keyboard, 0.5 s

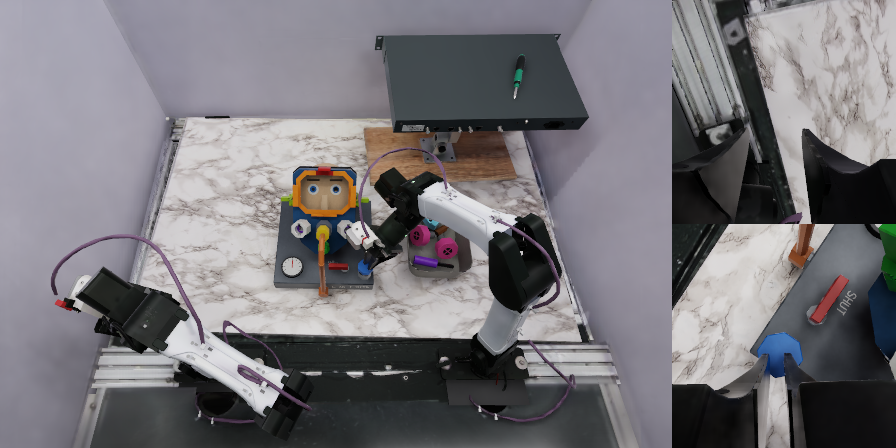R 83 847 378, -61 67 -42, -56 0 83, 12. L -376 777 231, -57 77 30, 26 -19 95, 44. Camera 956, 0 87 49, 100 -1 0

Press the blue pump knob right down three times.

R> f6 L> x1
